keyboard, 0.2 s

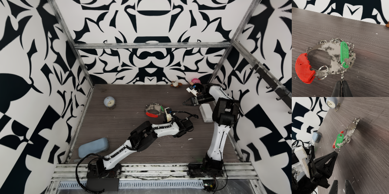R 288 734 527, -92 39 -2, 31 76 57, 12. L 147 805 465, -34 36 87, 93 -3 37, 1. Camera 885, 0 78 62, 100 -1 0

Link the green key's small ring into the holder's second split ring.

R> x1 L> d1 f5 s1 i1 x1
